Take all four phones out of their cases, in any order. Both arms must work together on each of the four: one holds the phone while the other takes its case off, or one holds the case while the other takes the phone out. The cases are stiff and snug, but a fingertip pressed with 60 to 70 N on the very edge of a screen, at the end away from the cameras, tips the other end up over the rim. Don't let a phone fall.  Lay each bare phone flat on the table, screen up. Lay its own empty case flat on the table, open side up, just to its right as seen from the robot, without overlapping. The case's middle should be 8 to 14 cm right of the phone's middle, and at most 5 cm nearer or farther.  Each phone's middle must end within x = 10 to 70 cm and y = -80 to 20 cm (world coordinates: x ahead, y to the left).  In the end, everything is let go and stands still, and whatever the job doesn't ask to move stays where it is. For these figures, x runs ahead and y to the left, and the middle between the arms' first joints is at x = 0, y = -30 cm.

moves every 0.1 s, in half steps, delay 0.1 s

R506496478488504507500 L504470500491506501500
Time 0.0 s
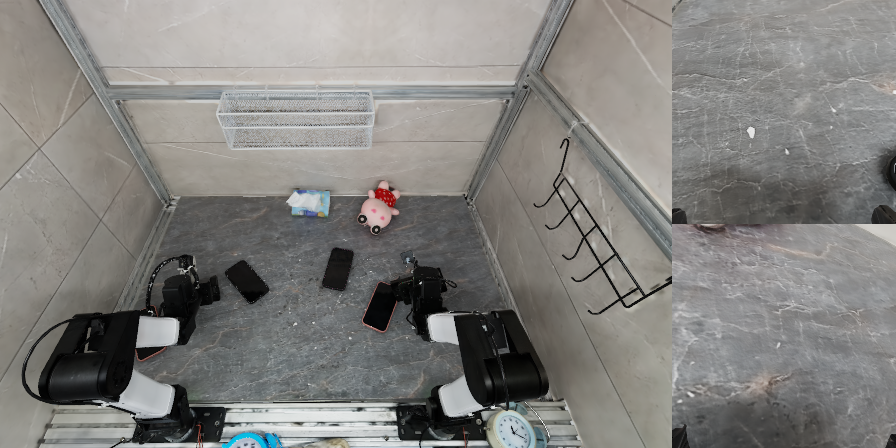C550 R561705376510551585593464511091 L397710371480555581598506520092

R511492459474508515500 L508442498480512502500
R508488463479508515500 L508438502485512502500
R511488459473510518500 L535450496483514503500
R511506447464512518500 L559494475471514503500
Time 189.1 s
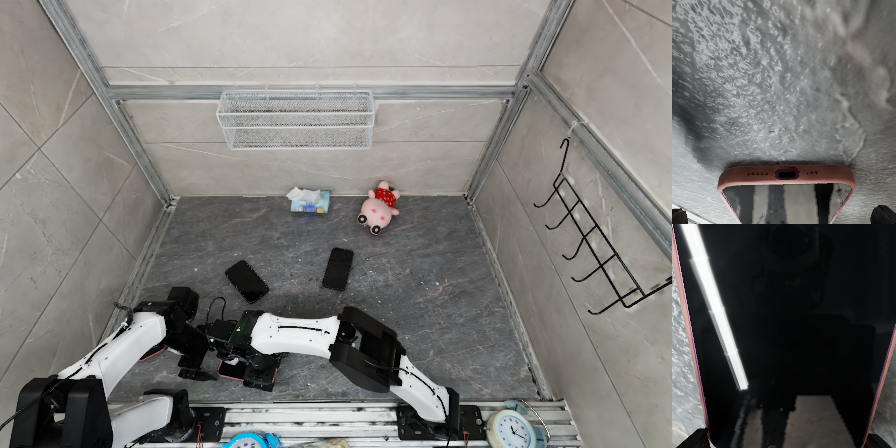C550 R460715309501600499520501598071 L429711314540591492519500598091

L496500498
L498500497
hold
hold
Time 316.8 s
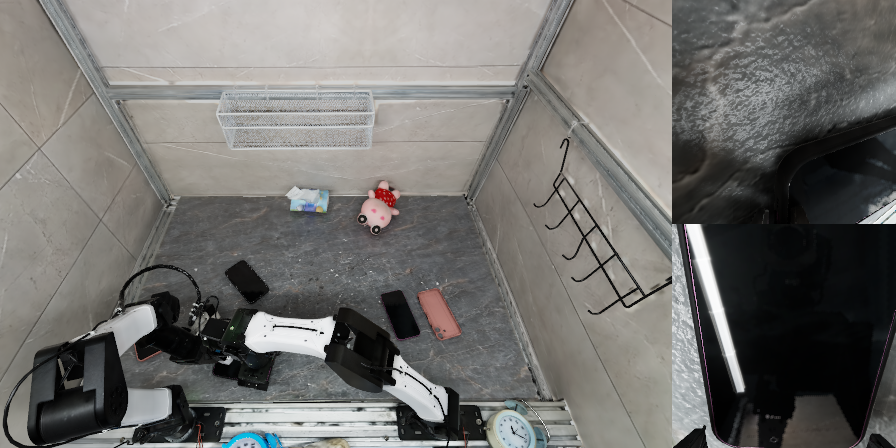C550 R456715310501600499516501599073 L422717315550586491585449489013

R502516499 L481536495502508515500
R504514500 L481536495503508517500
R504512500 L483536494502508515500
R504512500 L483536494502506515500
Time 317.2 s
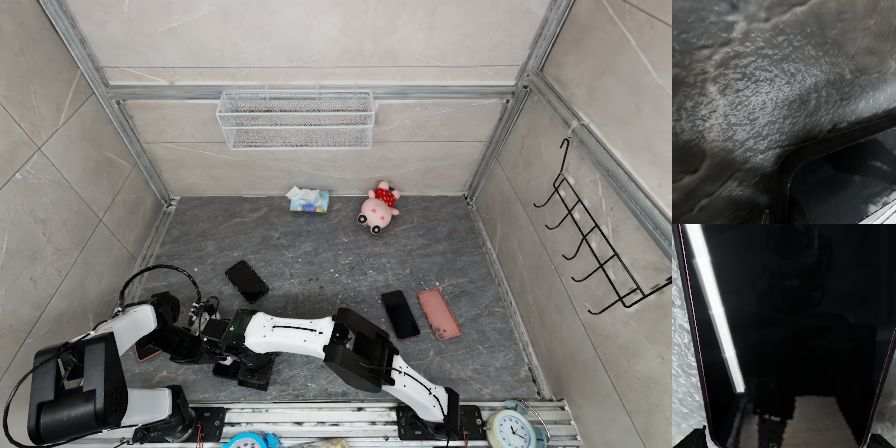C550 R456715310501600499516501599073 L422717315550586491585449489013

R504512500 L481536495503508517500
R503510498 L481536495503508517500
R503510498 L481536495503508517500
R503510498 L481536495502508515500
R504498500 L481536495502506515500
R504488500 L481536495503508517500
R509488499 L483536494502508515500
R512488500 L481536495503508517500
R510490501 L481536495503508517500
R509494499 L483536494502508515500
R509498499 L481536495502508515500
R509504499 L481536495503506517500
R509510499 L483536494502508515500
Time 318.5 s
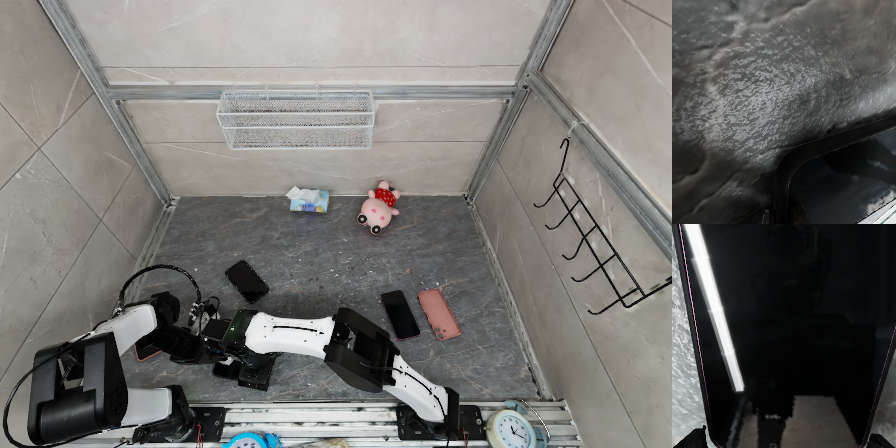C550 R456715310500600499516501599073 L422717315550586491585449489013

R509510499 L481536495503508517500
R512510500 L481536495503508517500
R512510500 L483536494502508515500
R513510499 L481536495502508515500
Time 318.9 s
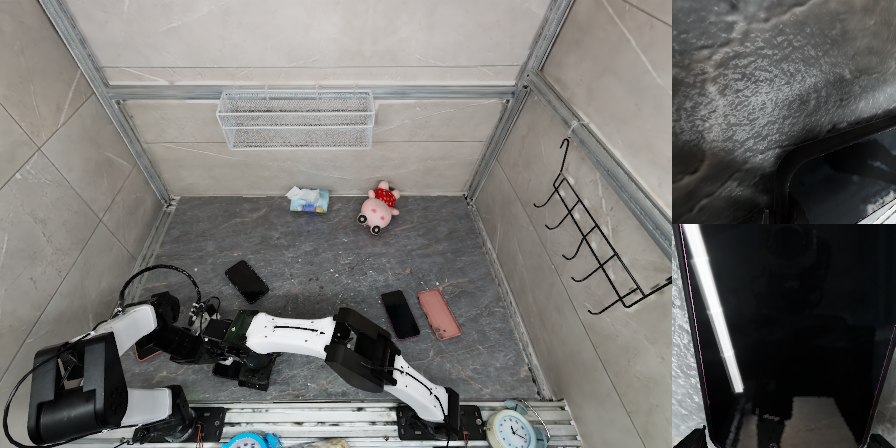C550 R456715310500600499516501599073 L422717315550586491585449489013

R513510499 L481536495503508517500
R513510499 L483536494503508517500
R513510499 L483536494502508515500
R513510499 L481536495502506515500
R513496499 L481536495502506515500
R513482499 L481536495503508517500
R512482500 L481536495503508517500
R509482499 L481536495503508517500
R509484499 L481536495503508517500
R507484500 L481536495503508517500
R507484500 L481536495502508515500
R507484500 L481536495502508515500
R503484501 L481536495503508517500
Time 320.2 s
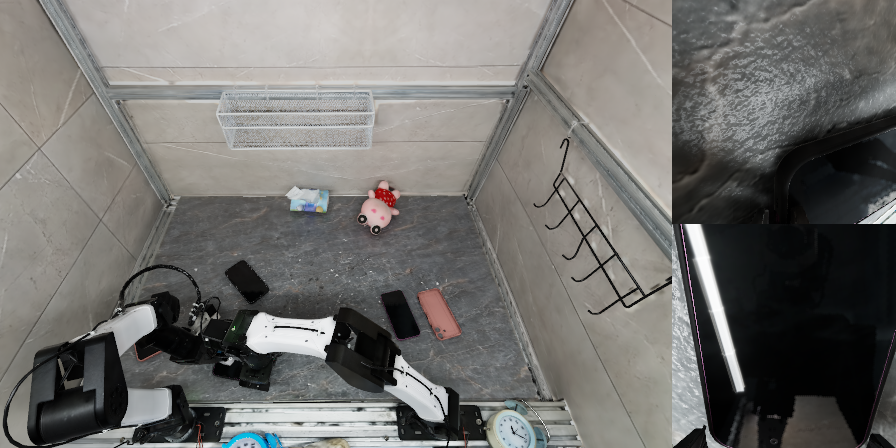C550 R457715309502600499516501599073 L422717315550586491585449489013

R496486505 L483536494502508515500
R493488504 L483536494502508515500
R493490504 L481536495503508517500
R495492503 L483536494502508515500
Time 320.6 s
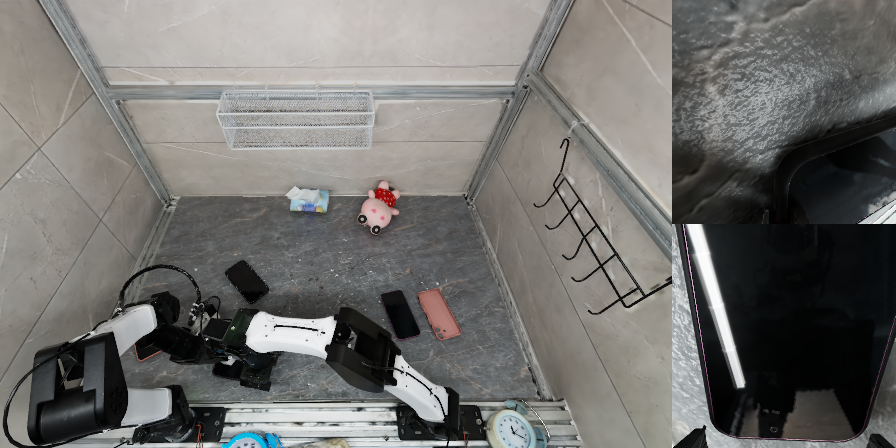C550 R458714309503600499516501599073 L422717315550586492585449489013

R495492503 L483536494502508515500
R497492502 L481536495503508517500
R496492500 L482536492502508515500
R496492500 L481536495503508517500
R496492500 L481536495503508517500
R496494500 L481536495503508517500
R496494500 L481536495502508515500
L481536495502508515500
L481536495503508517500
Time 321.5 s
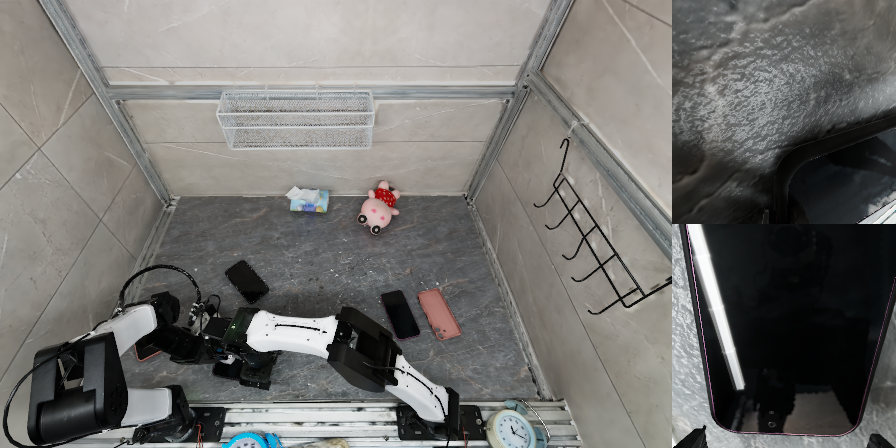C550 R458713310501600499516501599073 L422717315550586492585449489013

L482536492502508515500
L482536492502506515500
R500508500 L481536495503508517500
R497514499 L481536495503508517500
R497516499 L481536495503508517500
R499522498 L481536495503508517500
R502528499 L481536495502508515500
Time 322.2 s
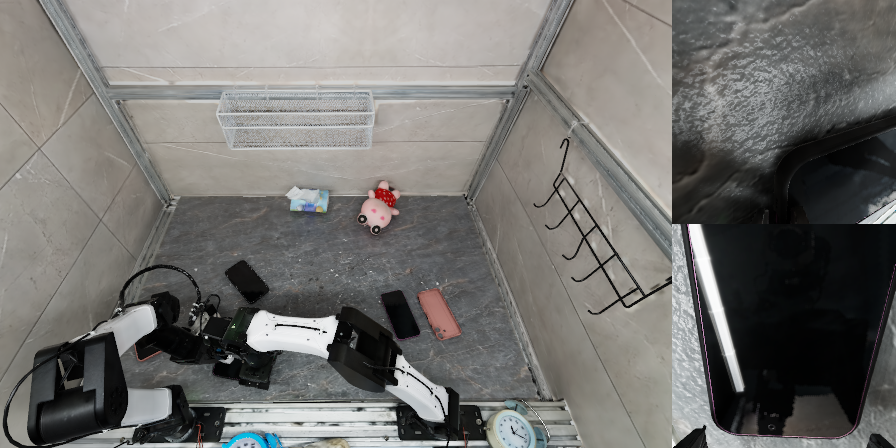C550 R457713310500600499516501599073 L422717315550586492585449489013

R503532498 L481536495502506515500
R508532498 L480536493503508517500
R511532496499500494500 L482536492503508517500
R513530495499500494500 L481536495503508517500
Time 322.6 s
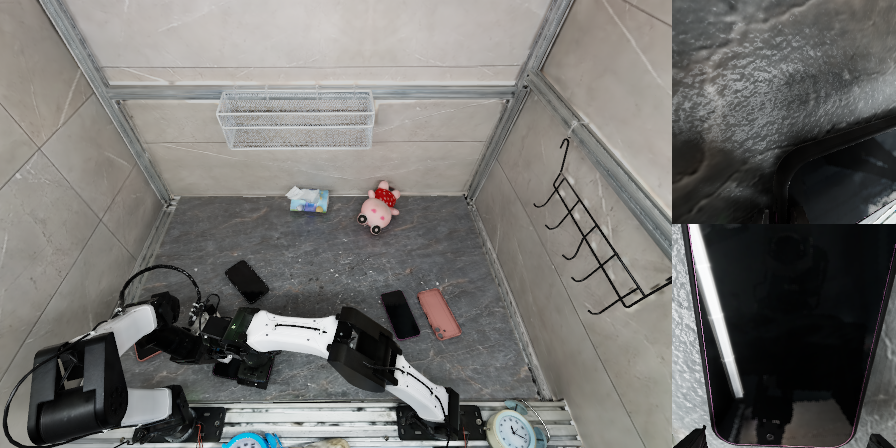C550 R456713310498600500516500599073 L422717315550586492585449489013

R513528495499500494500 L481536495500508516500
R511526496499500494500 L481536495500508516500
R511524496499500494500 L481536495503508517500
R510520497499500494500 L482536492500508516500
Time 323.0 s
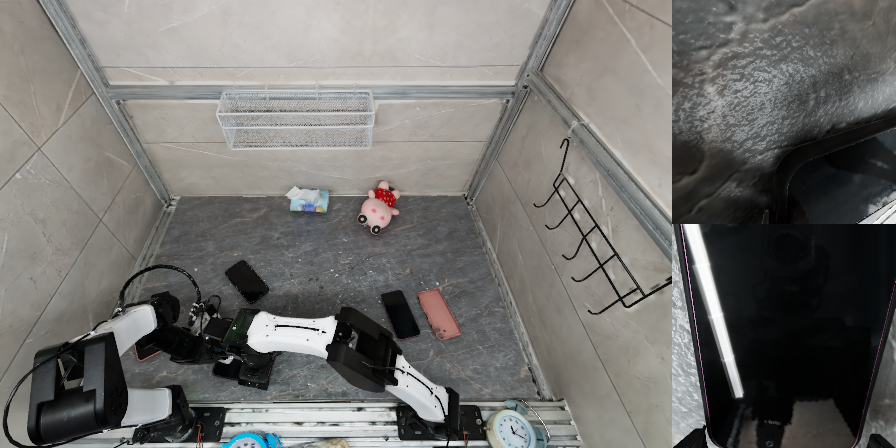C550 R456715310499600500516500599073 L422717315550586492585449489013

R508518498 L482536492500508516500
R506514499 L482536492501508518500
R506514499 L482536492500508516500
R506514499 L482536492500506516500
R506514499 L482536492502506515500
R507514500 L482536492500508516500
R506514499 L482536492501508518500
R506514499 L480536493503508517500
R506512499 L482536492500508516500
R506512499 L482536492500508516500
R506512499501500495500 L480536493501508518500
R506512499501500495506 L482536492500508516500
R507512500501500495506 L482536492500508516500
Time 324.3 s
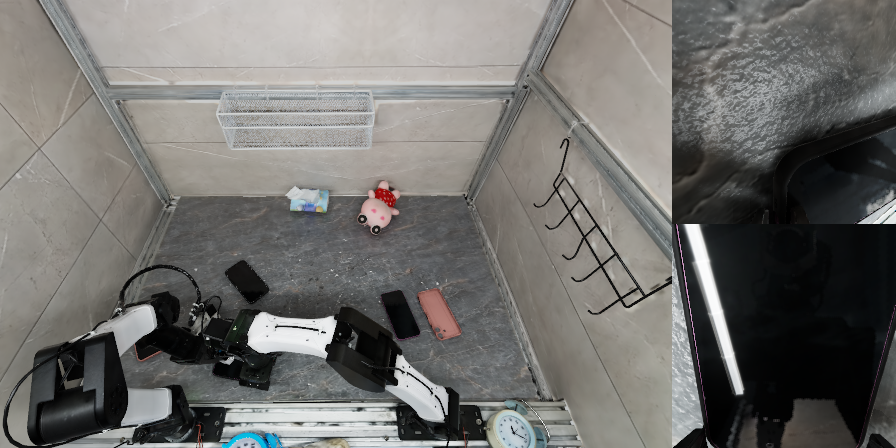C550 R457715310499600500516500599075 L422717315551586492585449489013

R506512499 L482536492500508516500
R504512495 L482536492501508518500
R504512495 L482536492501508518500
R504512495 L482536492500508516500
R502512496500500496494 L482538492500506516500
R502512496500500496494 L482536492500508516500
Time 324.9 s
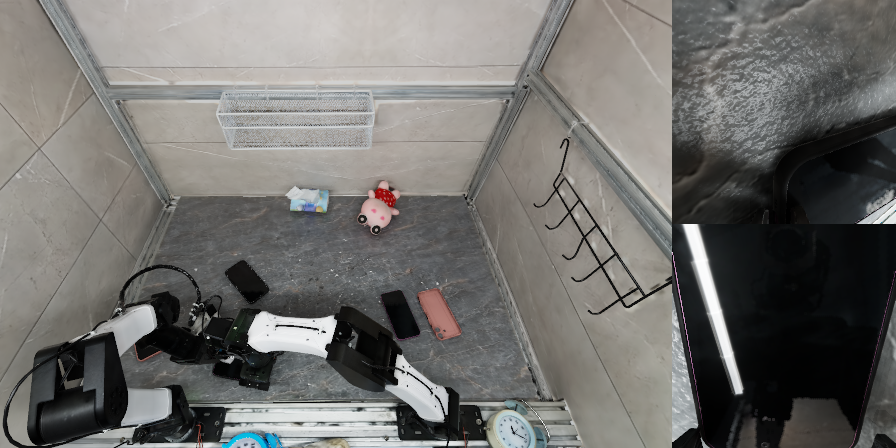C550 R457715310499600500517500599077 L422717315551586492585449489013

R503512498 L482536492500508516500
R503512501 L480536493501508518500
R503512501 L482536492501508518500
R503512501 L482536492500508516500
R503514501500500496500 L482536492500508516500
R503516501497500495500 L482536492500508516500
R503516501 L482536492501508518500
R503516501 L482536492501508518500
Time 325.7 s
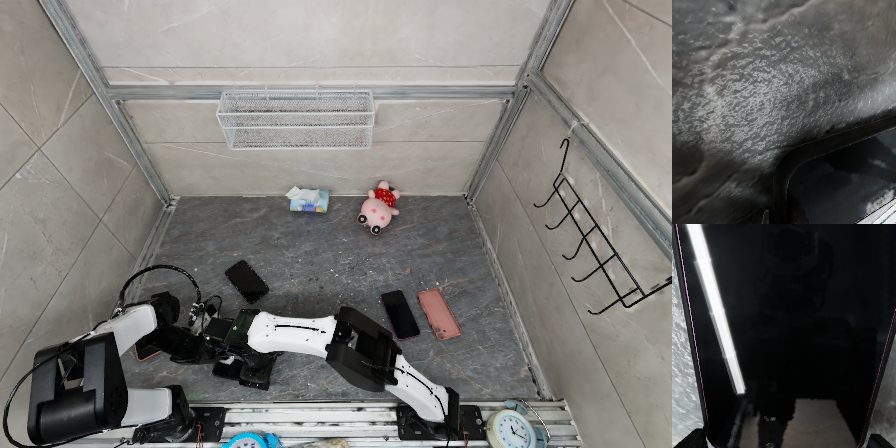C550 R457715310499600499517501599073 L422717315551586492585449489013

R504516500 L482536492500508516500
R502516499 L482536492500508516500
R502516499 L482536492500508516500
R503516501 L482536492500508516500
R503516501 L482536492501508518500
R503514501 L482536492501508518500
R502514499502500496500 L482536492500508516500
R502516499 L482536492500508516500
R503516501504500495506 L482536492500508516500
R505514501503500494506 L482536492501508518500
R506516499501500495500 L482536492501508518500
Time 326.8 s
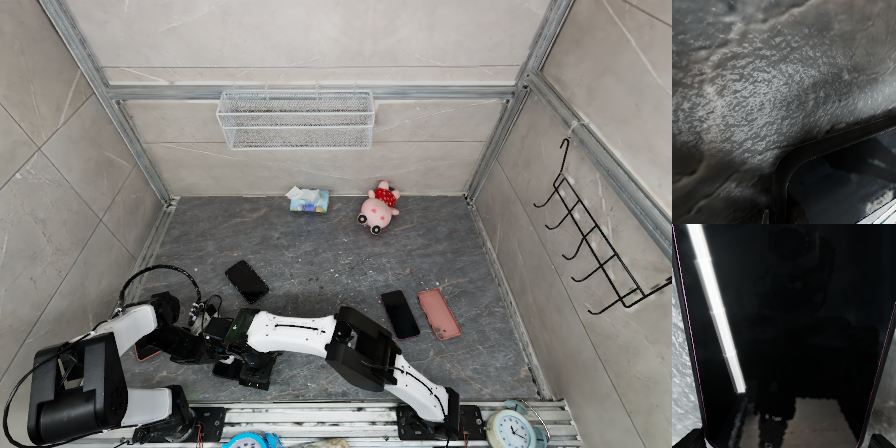C550 R457715310499600499517501599076 L422717315551586492585449489013

R505516497 L482536492500508516500
R504516495 L482536492500508516500
R504516495 L482536492502508515500
R505516497501500495494 L482536492503508517500
R505516497501500495494 L482536492501508518500
R505516497501500495495 L480536493501508518500
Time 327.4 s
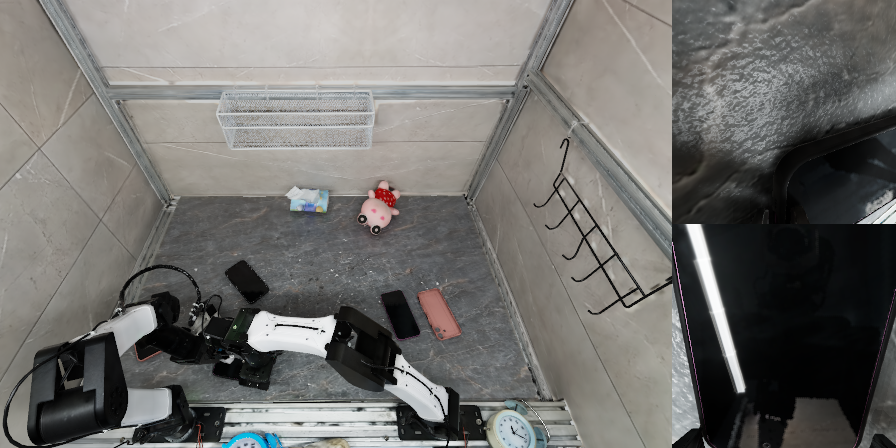C550 R457715310499600499517502599073 L422717315551586492585449489013

R507516500501500495500 L480536493500508516500
R507516500503500494500 L482536492500508516500
R507516500503500494500 L482536492502508515500
R507516500501500495500 L482536492500508516500
R505516501500500496500 L482536492501508518500
R505516501 L482536492501508518500
R507516500 L482536492501508518500
R507516500 L482536492500508516500
R506516499 L482538492500508516500
R506516499 L482536492500508516500
R507516500 L482536492500508516500
R507516500 L482536492501508518500
R507516500 L482536492501508518500
R506516499501500495506 L482536492500508516500
R507516500503500494506 L482536492500508516500
R506516499503500494500 L482536492500508516500
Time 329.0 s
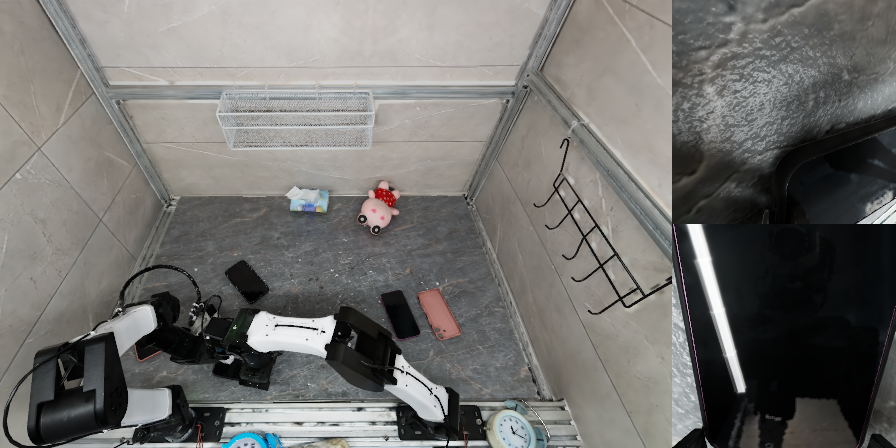C550 R457715310499600499517501599076 L422717315551586492585449489013

R505516497503500494500 L482536492501508518500
R505516497501500495500 L482536492501508518500
R505516497 L482536492500508516500
R505516497501500495494 L482536492500508516500
R505516497501500495494 L482536492500508516500
R505516497503500494500 L482536492502508515500
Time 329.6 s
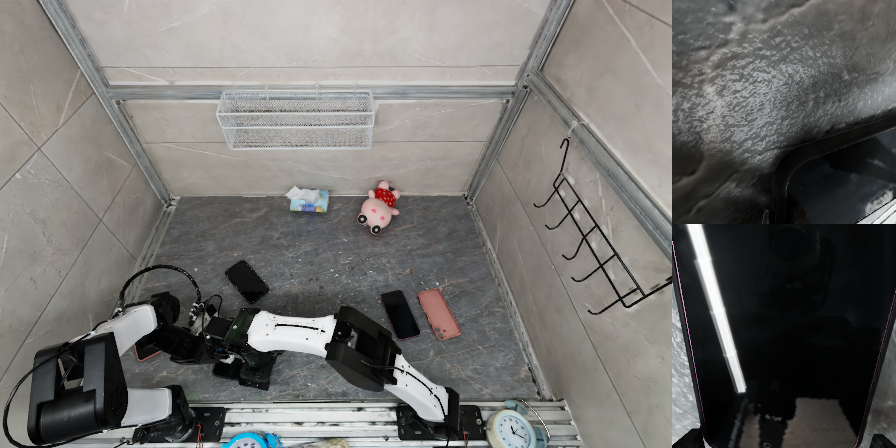C550 R457715310499600498517502599073 L422717315551586492585449489013

R507514500503500494500 L482536492503508517500
R505516501503500494500 L482536492501508518500
R505516501504500495500 L480536493501508518500
R505514501504500495500 L480536493500508516500
R505516501504500495500 L482536492500508516500
R505516501503500494500 L482536492502508515500
R507514500503500494500 L482536492503508517500
R507516500503500494500 L482536492501508518500
R505514501504500495500 L480536493501508518500
R505514501504500495500 L480536493500508516500
R505516501504500495500 L482536492500508516500
R505516501506500494500 L482536492502508515500
R507516500509500492500 L482536492501508518500
R505514501509500492500 L482536492501508518500
R505514501508500493500 L480536493501508518500
R505514501508500493500 L482538492500508516500
R505514501508500493500 L482536492500508516500
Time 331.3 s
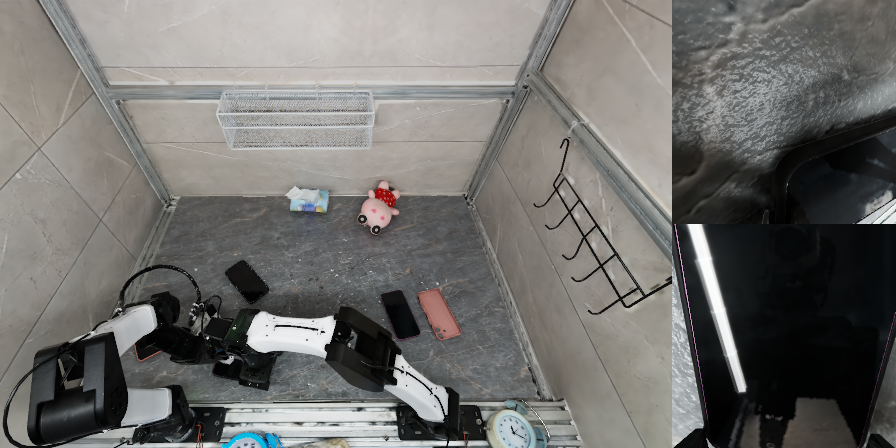C550 R457715310499600499517501599073 L422717315551586492585449489013

R505516501508500493500 L482536492502508515500
R505514501508500493500 L482536492501508518500
R505516501508500493500 L482536492501508518500
R505516501508500493500 L480536493501508518500
R505512501508500493505 L482536492500508516500
R505510501509500492505 L482536492500508516500
R507510500508500493500 L482536492502508515500
R503510498506500494500 L482536492502508515500
R503510498506500494495 L482536492501508518500
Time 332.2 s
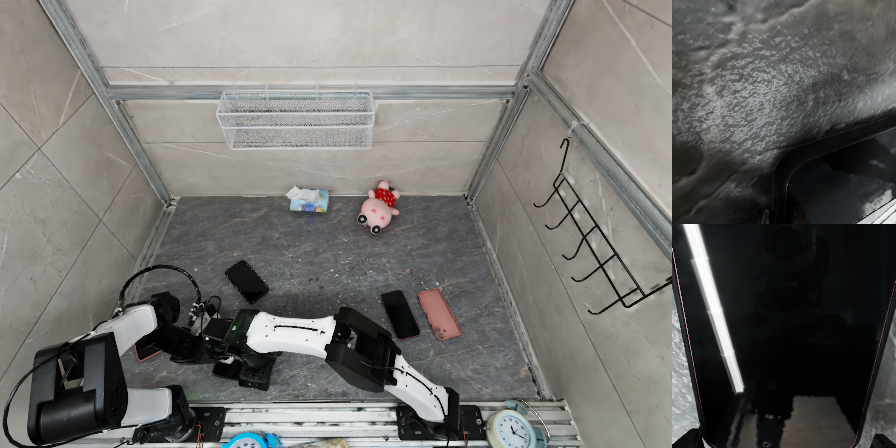C550 R457715310500600500517500599077 L422717315551586492585449489013

R503510498507500496495 L480536493501508518500
R502510499507500496500 L480536493501508518500
R504510502507500496500 L482536492500508516500
R505510501506500494500 L482536492502508515500
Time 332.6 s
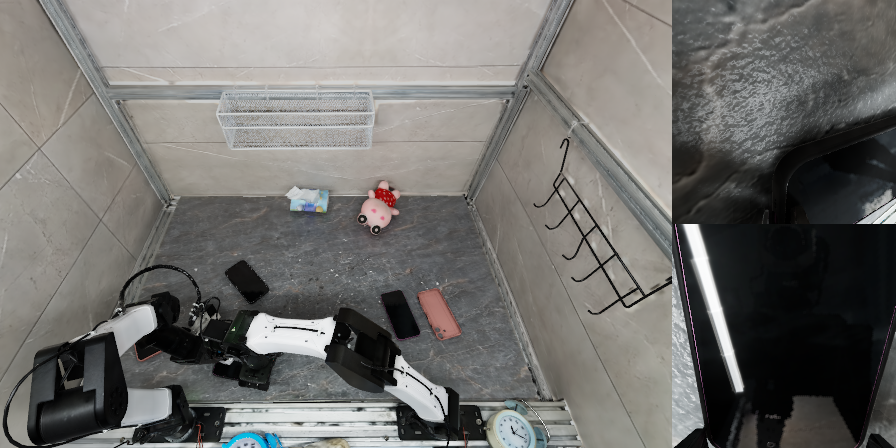C550 R457715310500600501517500599073 L422717315551586492585449489013

R507510500506500494500 L482536492502508515500
R505510501506500494500 L482536492501508518500
R505510501506500494500 L480536493501508518500
R505510501506500494500 L480536493501508518500
R505510501506500494500 L482536492500508516500
R504510502506500494500 L482536492502508515500
R504510502505500497500 L482536492502508515500
R504510502505500497500 L482536492501508518500
R504510502507500496500 L480536493501508518500
R505510501506500494500 L480536493501508518500
R505512501500500496500 L482536492500508516500
R505514501495500496500 L482536492502508515500
R505514501 L482536492502508515500
R504514500 L482536492501508518500
R504514500 L480536493501508518500
R503514498 L480536493501508518500
R504514500 L482536492500508516500
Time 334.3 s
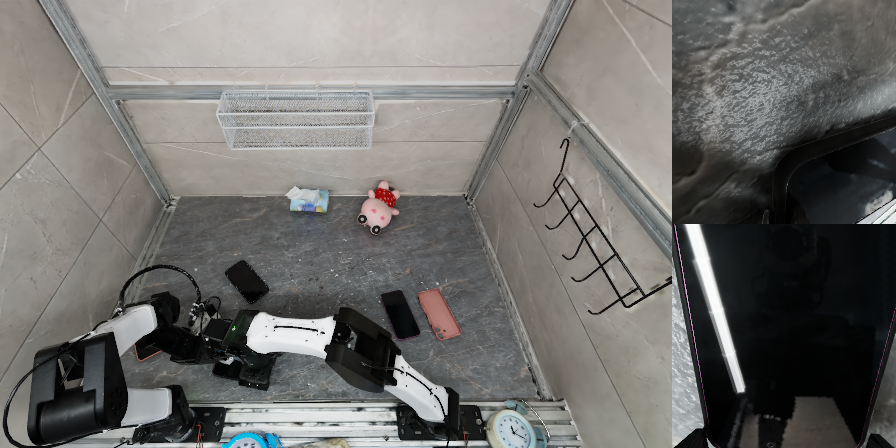C550 R457715310500600500517500599073 L422717315551586492585449489013

R504514500 L482536492502508515500
R504514500 L482536492502508515500
R504514500 L482536492501508518500
R504514500 L480536493501508518487
R504514500496498498500 L480536493501508518487
R504516500 L480536493503508517494
R506514499 L487538494503508512500
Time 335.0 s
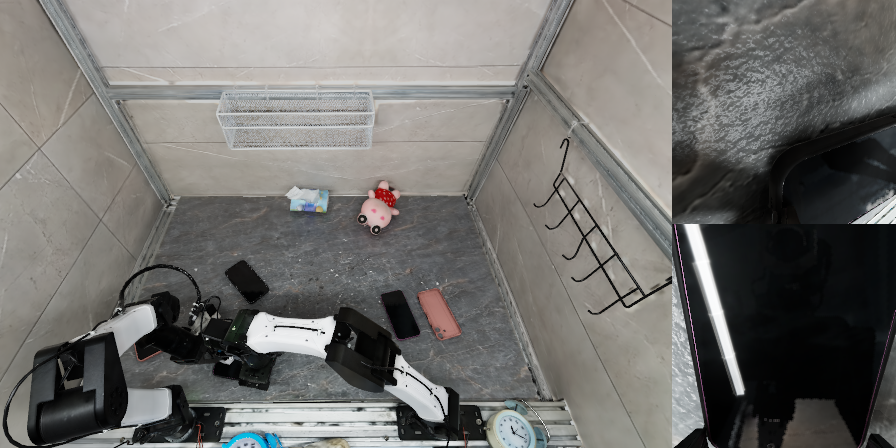C550 R457715310500600499517501599073 L423716315551585492585448489006

R506514499 L490534499506508510500
R506514499 L496536500507508508500
R506514499 L495534503509508507497
R504514500 L495534503509508507497
R506514499 L494532506510508508497
R506514499 L494532506510508508497
R506514499 L494532506510508508497
R506514499 L495532503509508507497
R506514499 L494532506509508507497
R506514499 L494532506509508507497
R506514499 L496538505510508508497
R506514499 L496544505509508507497
R506514499 L496542505509508507497
R506514499 L496542505510508508497
R506514499 L496542505510508508497
R506514499 L496542505509508507497
R506514499 L496542505509506507497
R506514499 L496542505510508508497
R506514499 L496542505509508507497
R506514499 L496542505509508507497
R506514499 L500500500500500500498
R506514499
R506514499 L500502496
R506514499 L501504495
R506514499 L500502496
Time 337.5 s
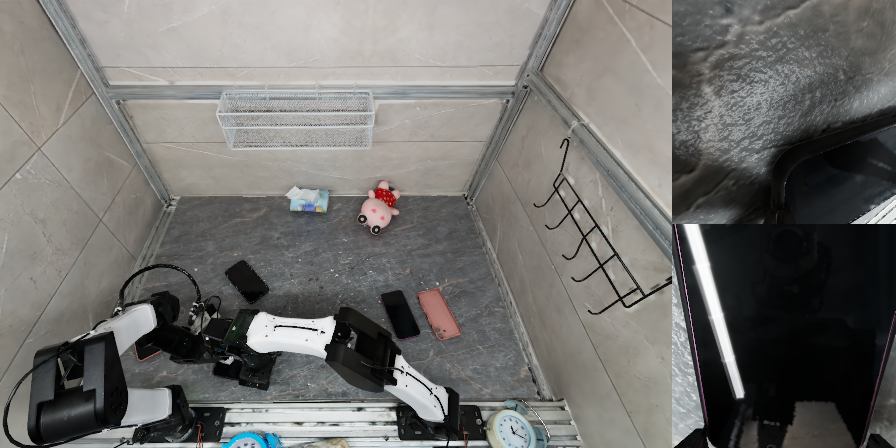C550 R457715310500600499517501599073 L422716315551586491585448489002

R506514499 L499502494
R506514499 L497500495
R506514499 L497498495
R506514499 L497496495
R506514499 L499496494
R506514499 L494492494497500499514
R506514499 L493488495497500499512
R504514500 L493490492497500499509
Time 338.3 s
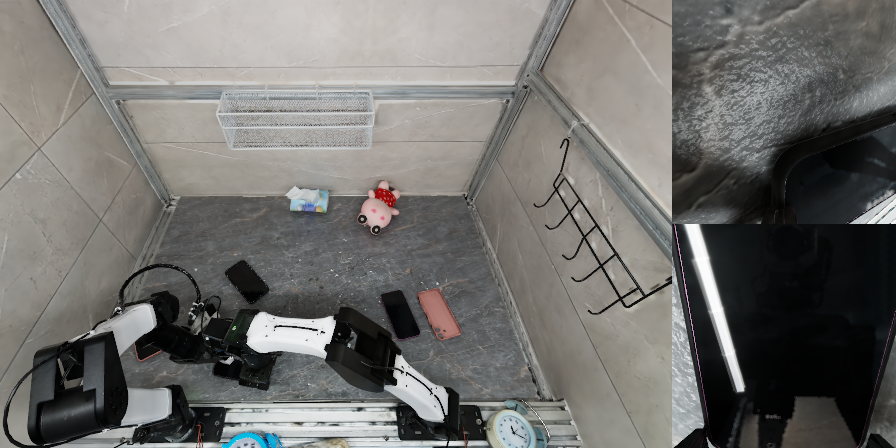C550 R457715310500600499517501599073 L422716315551586491585448489009

R504514500 L496494493
R504514500 L499500498
R504514500 L503504498
R504514500 L503508498
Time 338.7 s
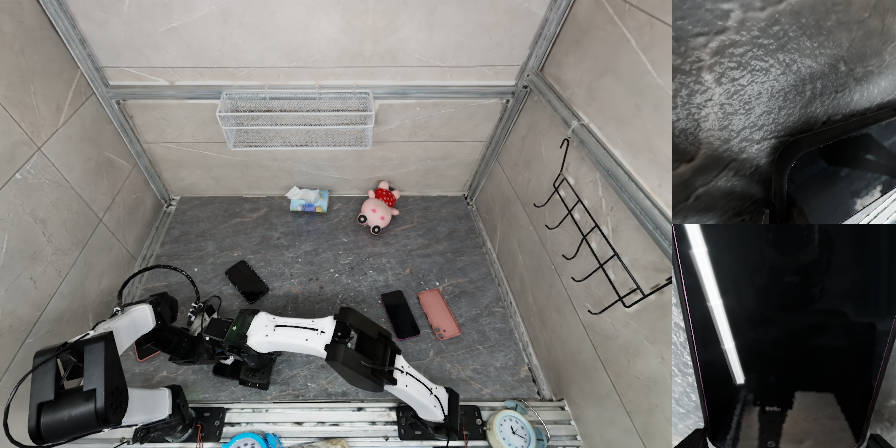C550 R457715310500600499517501599073 L422716315551585490585448490013

R504514500 L503506498
R504514500
R504514500
R504514500
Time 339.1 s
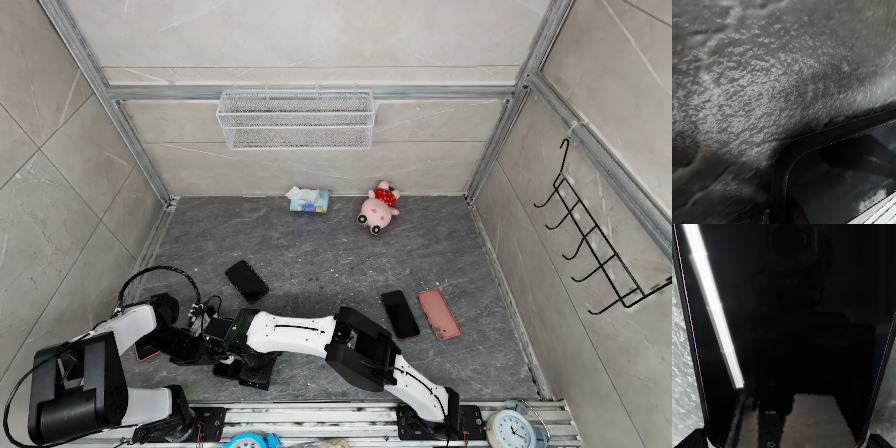C550 R457715310500600499517501599073 L422717314551585490585448490013

R504514500
R506514499
R504514500
R506514499
R504514500 L496512498500502504500
R504514500 L491518496501504506500
R504514500 L490522494501504509500
R506514499 L487528494500506512500
R504514500 L485532490501506513500
R506514499 L482538490500506516500
R504514500 L480542489498508517500
R504514500 L479540492500508516500
R506514499 L478538494501508518500
R504514500 L479536496503508517500
R504514500 L479536496503508517500
R504514500 L479538496503508517487
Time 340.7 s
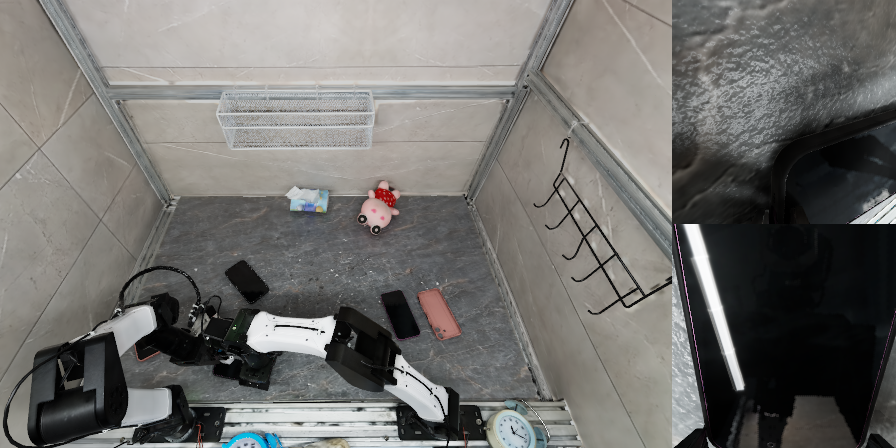C550 R457715310500600499517501599073 L422717314551585491585448490013

R506514499 L479538496503508517487
R506514499 L474538492500508521492
R504514500 L475540489499506519494
R504514500 L475534496502506520494
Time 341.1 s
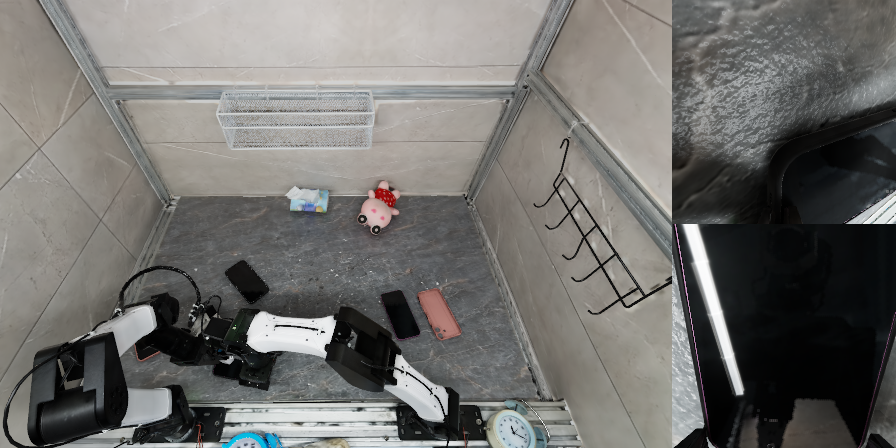C550 R457715310500600499517501599073 L423717314552585491584447490007

R506514499 L476536495501506518494
R506514499 L475536494501506518494
R506514499 L475536494501506518494
R504514500 L476536495501506518494
R504514500 L476536495501506518495
R504516500500498496500 L475536494501506518495
R506516499501498495500 L476536495501506518495
R504516500 L476536495501506518495
R504516500 L475536494499506519495
R505516501 L476536495501506518495
R505516501 L476536495501506518495
R505516501 L476536495501506518495
R505516501 L476536495501506518495
R505516501 L476536495501506518495
R505516501 L476536495501506518495
R505516501501500495500 L476536495501506518495
R505516501504500495500 L476536495501506518495
R505516501504500495500 L476536495501506518495
R505516501504500495500 L476536495501506518495
R505516501504500495500 L476536495501506518495
R505516501504500495500 L476536495501506518495
R505516501504500495500 L476536495501506518495
R505516501504500495500 L476534495501506518495
R505516501504500495500 L476534495501506518495
R505516501504500495500 L476536495501506518495
R505516501504500495500 L477536493501506518495
R505516501504500495500 L476536495501506518495
R505516501504500495500 L476536495501506518495
R505516501504500495500 L478536494499506519495
R505516501504500495500 L476536495501506518496
R505516501504500495500 L476536495501506518496
R505516501504500495500 L476536495501506518496
R505516501504500495500 L476534495501506518496
R505516501504500495500 L476536495501506518496
R505516501504500495500 L476536495501506518496
R505516501504500495500 L476536495501506518496
R505516501504500495500 L476536495501506518496
R505516501504500495500 L476536495501506518496
R505516501504500495500 L476536495501506518496
R505516501504500495500 L476534495501506518496
R505516501504500495500 L476534495501506518496
R505516501 L476536495501506518496
R505516501504500495500 L478536494501506518496
R505516501 L478536494501504518496
R505516501 L476536495501504518496
R505516501 L478536494498506517496
R505516501 L478536494498506517496
R505516501 L478536494500504516497
R505516501 L477536493500504516497
R505516501 L478536494501504518497
R505516501 L476534495501506518497
R505516501 L476534495501504518497
R505516501 L478536494500504516497
R505516501 L478536494500504516497
R505516501501500495494 L478536494500504516497
R505516501501500495494 L476534495501504518498
R505516501501500495494 L479538487496506516498
